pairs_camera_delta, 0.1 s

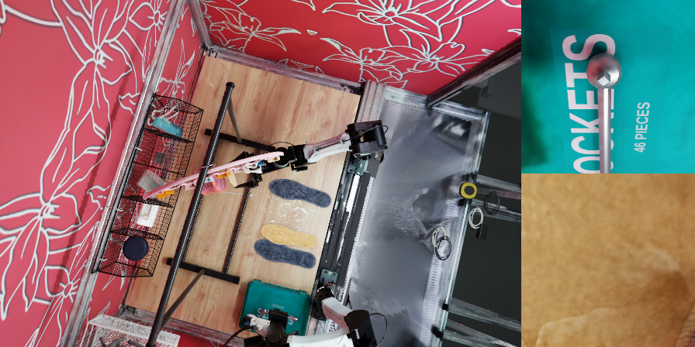R -92 5 1090, -95 30 -2, -30 -95 10, 81. L 51 535 1134, 1 9 100, 22 -97 9, 62. Camera 1314, 0 -10 -100

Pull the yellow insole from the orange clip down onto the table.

R: position x=-6 y=+7 z=+8 rotation rx=-0.4 ry=+1.2 rz=-1.0 grip=-9 | L: position x=+0 y=+0 z=+0 rotation rx=+0.1 ry=+0.0 rz=+0.0 grip=+1
